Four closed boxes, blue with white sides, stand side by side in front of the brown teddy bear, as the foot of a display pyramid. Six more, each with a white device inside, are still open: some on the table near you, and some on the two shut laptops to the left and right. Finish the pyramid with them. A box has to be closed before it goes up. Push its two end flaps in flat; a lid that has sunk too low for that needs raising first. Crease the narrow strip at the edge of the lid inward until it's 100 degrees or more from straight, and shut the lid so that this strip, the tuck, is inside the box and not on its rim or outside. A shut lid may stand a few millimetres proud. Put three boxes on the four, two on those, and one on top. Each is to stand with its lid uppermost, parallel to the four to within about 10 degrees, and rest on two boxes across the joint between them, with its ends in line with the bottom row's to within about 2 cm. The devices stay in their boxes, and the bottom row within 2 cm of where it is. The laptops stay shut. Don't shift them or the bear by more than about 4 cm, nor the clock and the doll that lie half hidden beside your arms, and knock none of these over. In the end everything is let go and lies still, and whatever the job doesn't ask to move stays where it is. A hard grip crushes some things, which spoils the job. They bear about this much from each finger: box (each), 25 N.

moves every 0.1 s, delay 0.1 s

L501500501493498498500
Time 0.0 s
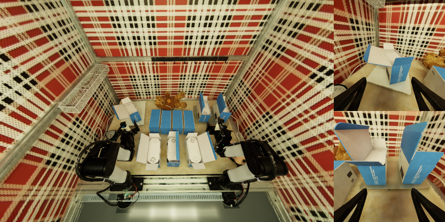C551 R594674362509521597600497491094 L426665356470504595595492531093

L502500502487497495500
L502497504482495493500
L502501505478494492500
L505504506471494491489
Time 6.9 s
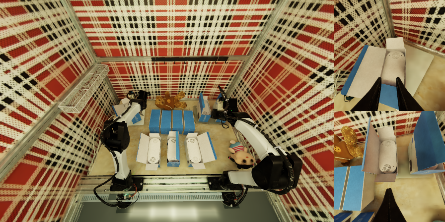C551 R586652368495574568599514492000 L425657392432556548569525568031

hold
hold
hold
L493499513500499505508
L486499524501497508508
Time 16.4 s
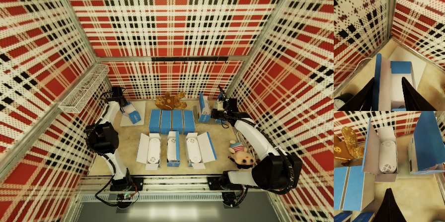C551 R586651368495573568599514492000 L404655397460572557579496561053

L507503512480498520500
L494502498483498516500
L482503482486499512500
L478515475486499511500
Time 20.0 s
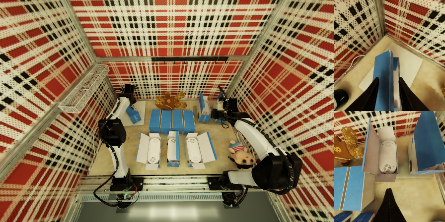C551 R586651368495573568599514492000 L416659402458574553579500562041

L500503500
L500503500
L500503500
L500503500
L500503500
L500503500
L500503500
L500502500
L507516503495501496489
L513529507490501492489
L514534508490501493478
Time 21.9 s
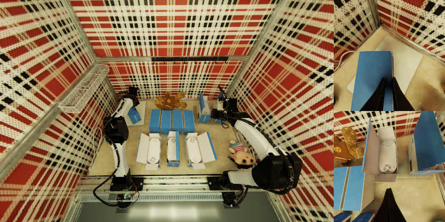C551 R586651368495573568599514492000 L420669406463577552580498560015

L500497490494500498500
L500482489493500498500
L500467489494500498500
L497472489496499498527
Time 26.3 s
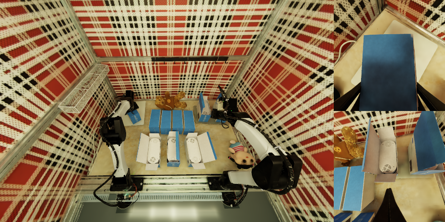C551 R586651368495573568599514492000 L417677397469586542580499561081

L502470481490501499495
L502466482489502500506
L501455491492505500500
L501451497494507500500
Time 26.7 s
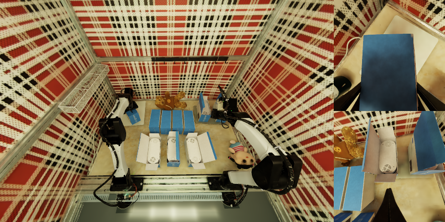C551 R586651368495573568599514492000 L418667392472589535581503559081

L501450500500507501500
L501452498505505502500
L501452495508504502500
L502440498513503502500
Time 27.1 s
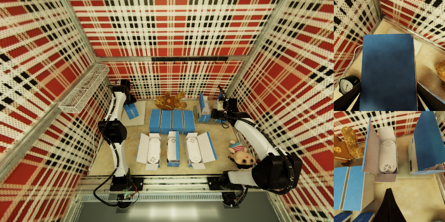C551 R586651368495573568599514492000 L419655393474589538585502553081

L513431498516505502500
L523429495516506502500
L533446491511507501500
L542464491505508500500
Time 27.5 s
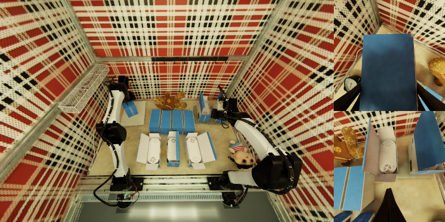C551 R586651368495573568599514492000 L424641392476585547587498549081

L544477493504508500500
L542481494504507500500
L540486494504507500500
L539483492504506499500
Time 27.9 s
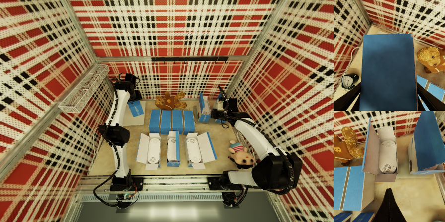C551 R586651368495573568599514492000 L439639389481586548592499539081

L539481492506506499500
L540479494508506499500
L540481493508506499500
L540480494509505498500
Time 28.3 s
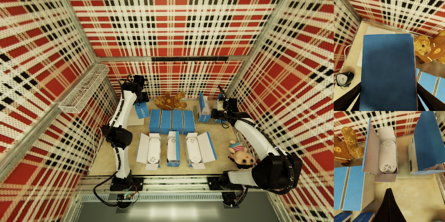C551 R586651368495573568599514492000 L453639385487587547596499529081

L540481496509505498500
L539481496509505498500
L539481496509505498500
L539482495509505499500
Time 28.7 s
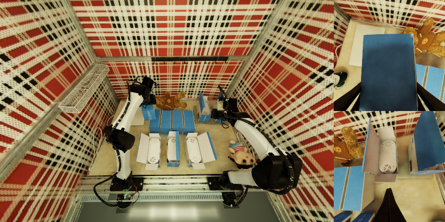C551 R586651368495573568599514492000 L467640381492587548598498519081

L538488497507504499500
L538494500506504500500
L527495504506502500500
L527502506504501501500
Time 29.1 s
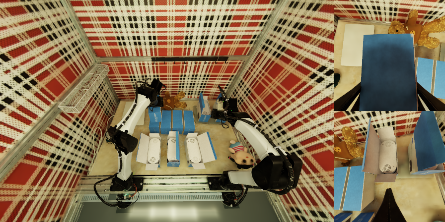C551 R586651368495573568599514492000 L480640377497587549599497510081

L530508507503502502500
L526509509503501502500
L531507505503503501500
L536500502504504500500
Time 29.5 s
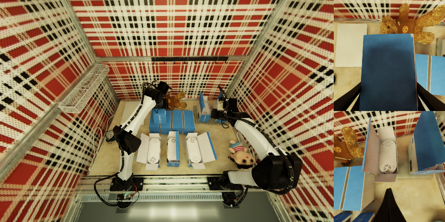C551 R586651368495573568599514492000 L488644376498588547600499505081

L542494502506504499500
L545493503507505498500
L533496504506503499500
L526500503506501499500
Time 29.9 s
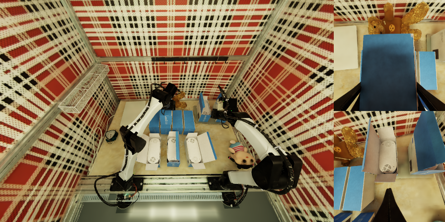C551 R586651368495573568599514492000 L502643373505587550600497495081

L523500504507499498500
L518500506507498498500
L514502508507497498500
L512501508507497498500
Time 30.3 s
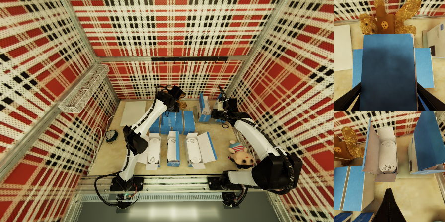C551 R586651368495573568599514492000 L507646372505587549600498493081

L509501508507497498500
L507496508507497498500
L506491508508497497500
L506487508508497496500
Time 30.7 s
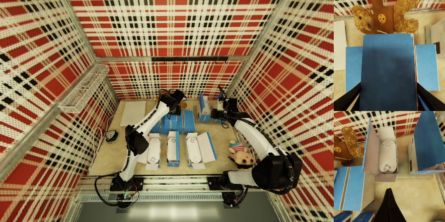C551 R586651368495573568599514492000 L509652371504588547600499493081

L506488508508497497500
L505488506508497497500
L505489506507497497500
L505488506507498497500
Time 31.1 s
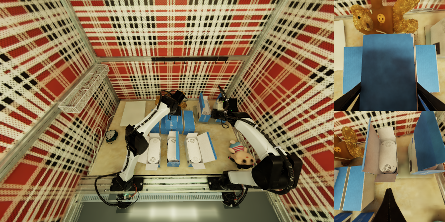C551 R586651368495573568599514492000 L509653371504587548600499494081

L504488507506498497500
L504488507506498497500
L504487507506498497500
L505487507506498497500
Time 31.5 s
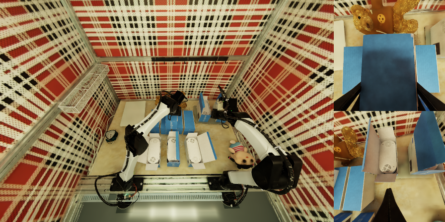C551 R586651368495573568599514492000 L509653372504587549600499494081

L504488506506498498500
L502489505505498498500
L500490504504499499500
L499492503
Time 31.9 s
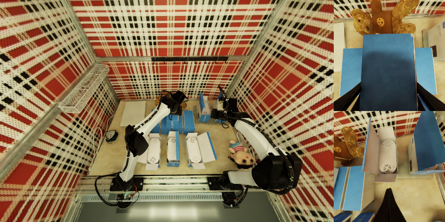C551 R586651368495573568599514492000 L511652373505585552600497495081

L498493501
L498494500
L499494500
L500496500
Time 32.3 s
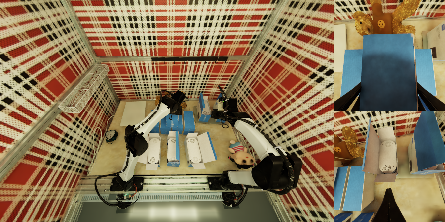C551 R586651368495573568599514492000 L510651373505585553600497495081

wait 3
L501510502498500501500
L501519504497500503500
L501523504496500503500
L502526504495500504500
L502529504495500504500
L503532504494500504500
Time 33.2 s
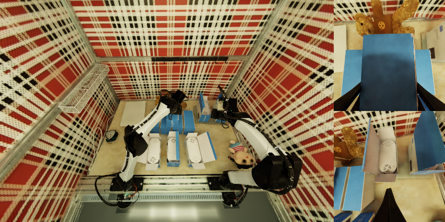C551 R586651368495573568599514492000 L511650373505584554600497495081

L501526503495500504514
L501520502496500503506
L501517501496500502508
L499522497494500504500
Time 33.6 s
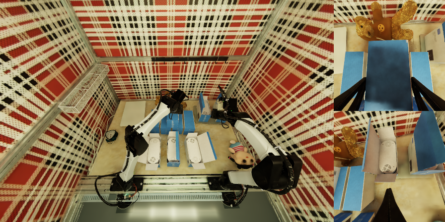C551 R586651368495573568599514492000 L511649375506582556600496496090

L498524494493501504500
L497523494493501504500
L496499488497501501500
L494475483501502497500
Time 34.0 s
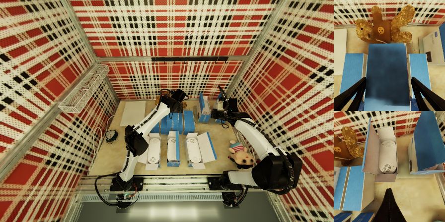C551 R586651368495573568599514492000 L512648375507582557600495496092

L496473481501502497500
L497483482499502499500
L502509487495502503500
L505530492491502506500
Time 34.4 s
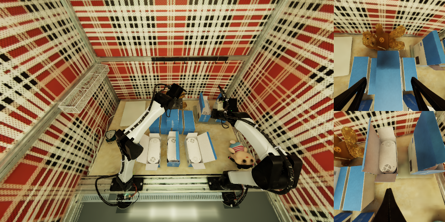C551 R586651368495573568599514492000 L510630372513574566599487495092

L503538493489502507500
L501538495489502507500
L501538495489502507500
L501538495489502507500
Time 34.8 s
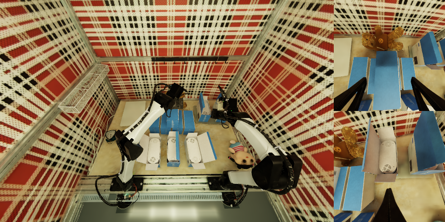C551 R586651368495573568599514492000 L510630372514574566599487494092

L502537495489501506500
L502533496490501505500
L502524496493501504500
L501511497497501501500
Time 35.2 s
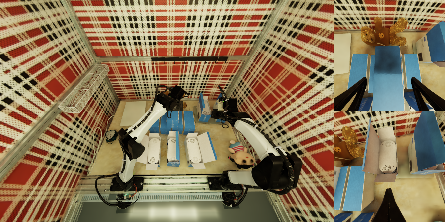C551 R586651368495573568599514492000 L510639371509580559600493494092

hold
L501494500
L501489501503500498500
L501489502503500498500
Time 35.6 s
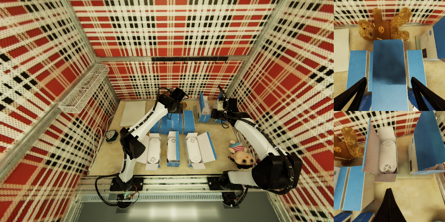C551 R586651368495573568599514492000 L510642370509582557600494494092

L501489502503500498500
L501489502503500498500
L501489501503500498500
L500491501
L500492500
L499494500
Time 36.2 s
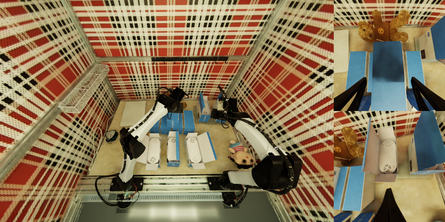C551 R586651368495573568599514492000 L511641371510581558600492494092

L499496500
L499498500
hold
hold
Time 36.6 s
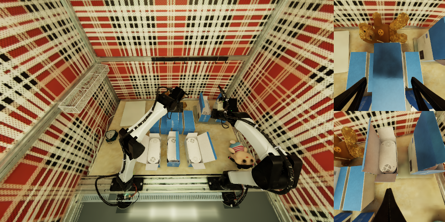C551 R586651368495573568599514492000 L511639370510580559599492494092

hold
R500507499500500499500 L493495487497497499500
R499514498500500498500 L488490474494494498500
R499521497500500497500 L482486462492491497500
R499516499500500497500 L483490466492492498500
R501519504502501497500 L485498463490492499496
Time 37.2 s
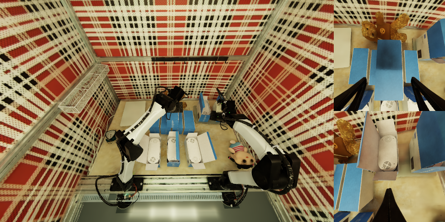C551 R585658366495576565599513492000 L508632363511580558599487499092

R503525509503501497500 L486510461487492501500
R503536510502501498500 L489518455485493503493
R503540511 L489519451485493503494
R503519518503500498500 L489518450485494503493
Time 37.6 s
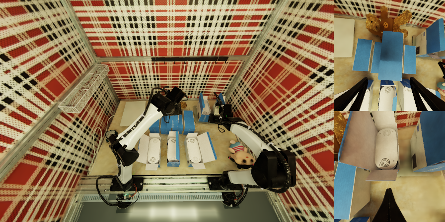C551 R585667367496576565599512492000 L506631352510584553599485506084

R503497524504500498500 L488517450486494503493
R504483532505500499500 L490517452487494503493
R505480537504500499500 L492519453487495503493
R506492536 L491521453488495504493
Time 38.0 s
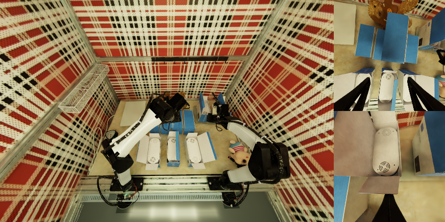C551 R585666375496573568599512493000 L505631338509588547598484510074

R505506531 L489523452487496505493
R506518524 L486523451487496506493
R507523520 L485523451488497506493
R506524514 L484524451489497507493
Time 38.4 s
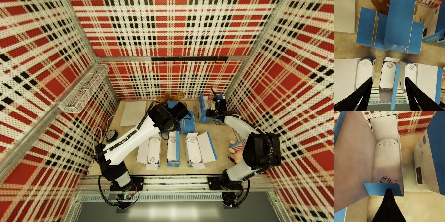C551 R585669383496575566599511493000 L504634325508591540598486513064

R505523511 L483525452490497507493
R504519506 L482525453491498507493
R504516501 L480526454492498507493
R504501497496500499500 L481524460493498507493
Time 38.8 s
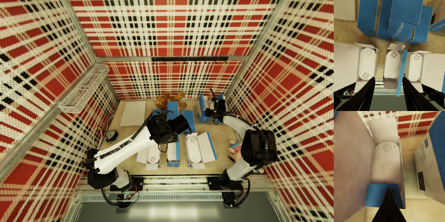C551 R586670386497571570599512493000 L501638310507593536599488512054

R504486496496500499500 L483522467493498506493
R504472496496500499500 L483521472494498506493
R504469498 L485520478494498507493
R506473510501498500500 L483521472495499507493
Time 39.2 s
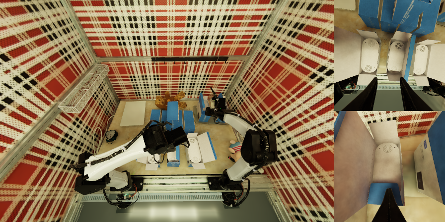C551 R586665387496573569599512493000 L498641301507594533599489512044

R506480520503496500500 L481523467495500507493
R508484531505494501500 L475527461495502508493
R507491539506492501500 L474527461496502507493
R505496541506491501500 L472528463497502508493
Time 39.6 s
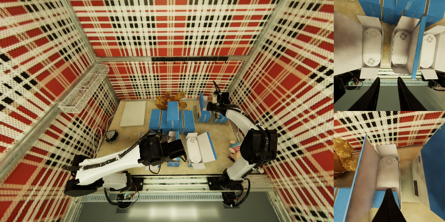C551 R587657395494568573599512497000 L494646290507595531599490507034

R504494542507491501500 L471529464497503509493
R502492531506493501500 L477523477498501508493
R502488533508492501500 L475523479498501509493
R503488535508492501500 L473525477499502509493
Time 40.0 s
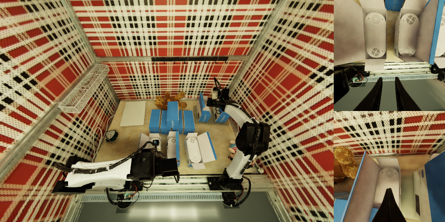C551 R588656404488565575599513504000 L489651280508595529600491502024

R505489544508492501500 L475523481499502510493
R506493546507493501500 L481517490500500509493
R505499545505494501500 L487511500500497508493
R505504543502496501500 L487511501500497509493
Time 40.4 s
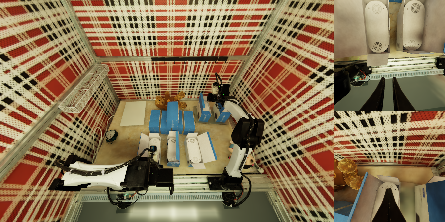C551 R589651419483557580598513511000 L486654275509596528600492498014

R505509541499497501500 L487511501500498509495
R506513540497498501500 L487511501500498509495
R505516523495499500500 L489509501500499508495
R505518508494499500500 L491506501500499507495
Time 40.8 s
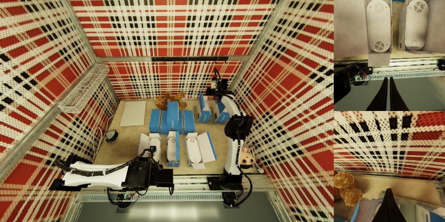C551 R590649434482553583598513513000 L484656275505596528600495499000

R503524490493499500500 L494504501500500505500
R503523486496499500500 L496502501
R502524480 L497501501
R502507479 L499500500500500501506
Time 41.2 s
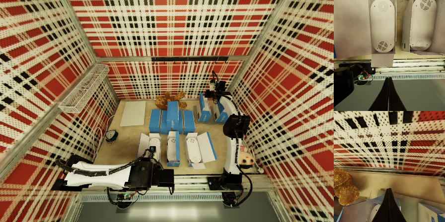C551 R589660430481560578598514512000 L483656275501596528600499500000

R502502477503499500500
R502505478
R501504480504499500500
R501498481506499500500
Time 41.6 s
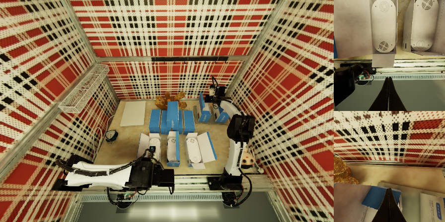C551 R589667421481563575598515512000 L482657275500596528600500500000

R501496489508499500500
R502498496509499500500
R502507502507499500500
R502517502505500500500
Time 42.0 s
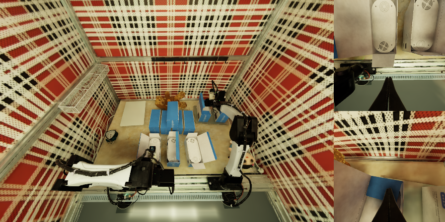C551 R589669417481559578598514513000 L482657275500596528600500500000

R502516501
R503515498
R502501495497500500500
R502486494496500500500
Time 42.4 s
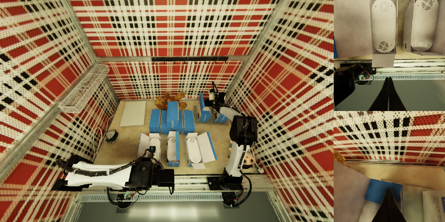C551 R589669419481555581598513513000 L482657275500596528600500500000

R502485494496500500500
R502470494497500500500
R502456495
R503455496
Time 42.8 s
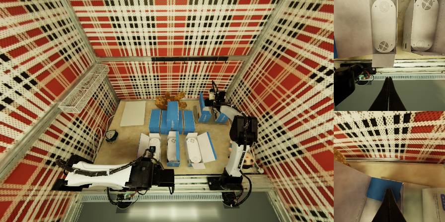C551 R588667418481560578598515513000 L482657275500596528600500500000

R500450489500502503514
R498453481496504505514
R498463481494504506511
R497466479493506507521
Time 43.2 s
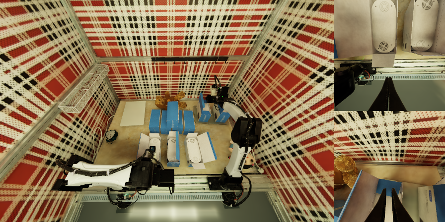C551 R588654415481560578598518511014 L482657275500596528600500500000

R498472478492507508521
R497477477492507508511
R496477479493506507500
R496479483495505505500
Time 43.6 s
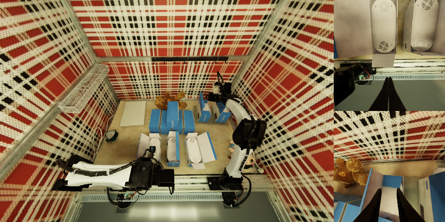C551 R587649410480564574597525504034 L482657275500596528600500500000

R496481486496505505520
R497484486496505505520
R496486486496505505511
R497484487496505505500
